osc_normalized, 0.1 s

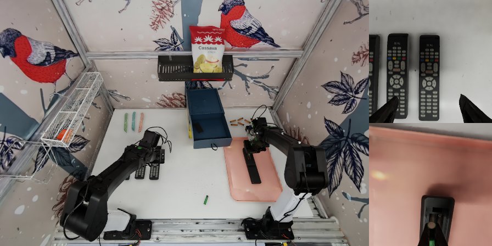R 370 -299 51, 21 4 -98, 9 -100 -2, 9. L 307 218 106, 45 1 -89, 0 -100 -1, 79. Camera -116 53 880, 64 1 -77, 0 -100 -1

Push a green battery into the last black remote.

[0.002, -0.003, -0.003, 0.003, -0.001, -0.008, 1.00, 0.000, 0.000, 0.000, 0.000, 0.000, 0.000, -0.67]
